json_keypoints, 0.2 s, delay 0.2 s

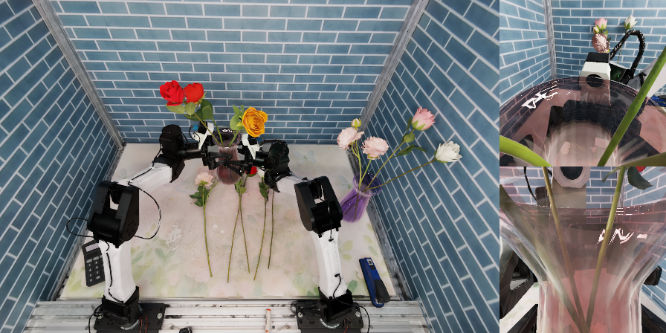R 471 17 238, 9 99 13, 100 -9 -1, 80. L 472 18 278, 15 -99 0, -99 -15 2, 91. Camera -133 -45 900, 64 -2 -77, -1 -100 2
{"right": {"points": [460.4, -101.6, 222.2, 421.5, 21.3, 238.8, 520.9, 12.4, 237.4]}, "left": {"points": [454.7, 137.2, 278.6, 417.2, 10.3, 279.1, 527.4, 26.6, 277.0]}}

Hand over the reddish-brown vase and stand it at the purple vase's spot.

{"right": {"points": [460.3, -101.6, 222.4, 442.2, 19.5, 238.6, 500.3, 14.2, 237.7]}, "left": {"points": [454.9, 136.7, 278.1, 436.9, 12.8, 278.1, 507.9, 23.3, 276.7]}}
